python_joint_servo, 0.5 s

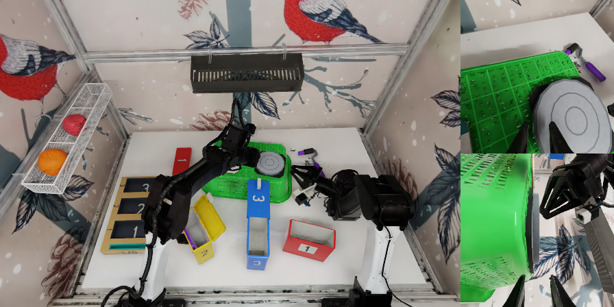R joints -1 123 45 80 -56 -90, 442 -174 110, 58 81 0, 0 0 100, 24. L joints -31 125 103 -19 11 -12, 500 -32 131, 53 -53 -66, -49 -83 27, 20. Camera -109 48 894, 63 2 -78, 0 -100 -3
right.servo_j([-0.014, 2.149, 0.779, 1.395, -0.973, -1.567])
right.gripper.move(0.024)
left.servo_j([-0.535, 2.189, 1.792, -0.324, 0.198, -0.203])
left.gripper.move(0.020)

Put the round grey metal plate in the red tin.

right.servo_j([-0.012, 2.149, 0.784, 1.395, -0.978, -1.569])
right.gripper.move(0.022)
left.servo_j([-0.523, 2.206, 1.766, -0.255, 0.236, -0.179])
left.gripper.move(0.021)
